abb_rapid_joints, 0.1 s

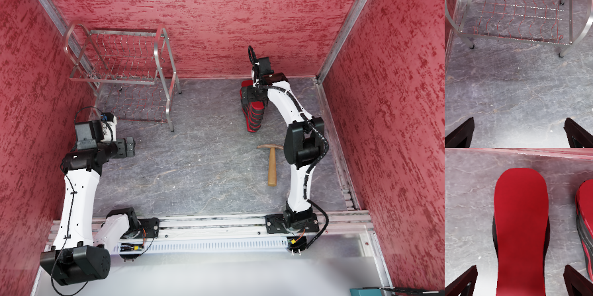R joints 12 120 108 -49 2 6, 512 -199 149, 49 6 -87, 12 -99 0, 94. L joints 6 54 53 -50 5 5, 265 324 204, 63 -1 -78, 0 -100 1, 94. Camera -148 -24 955, 46 -2 -89, -4 -100 1
T_ROB_R: MoveAbsJ [12.4,120.1,108.4,-49.4,2.0,5.5], vmax, fine, tool0;
T_ROB_R: g_MoveTo 94.5;
T_ROB_L: MoveAbsJ [6.2,54.2,53.5,-50.3,5.0,5.4], vmax, fine, tool0;
T_ROB_L: g_MoveTo 94.3;

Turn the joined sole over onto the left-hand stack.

T_ROB_R: MoveAbsJ [12.4,120.8,118.6,-58.6,2.3,5.4], vmax, fine, tool0;
T_ROB_R: g_MoveTo 94.8;
T_ROB_L: g_MoveTo 94.7;
